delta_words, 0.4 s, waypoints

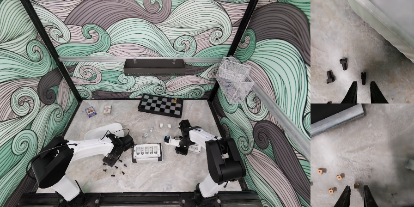R 151 826 386, -22 97 6, 31 1 95, 20. L -252 815 328, -35 92 17, 46 2 89, 20. Camera 854, 1 72 69, 100 -1 0

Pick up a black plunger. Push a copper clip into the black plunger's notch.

R down 5 near 1 tipaway 0 close 1 L right 4 down 4 near 2 ccw 1 close 1
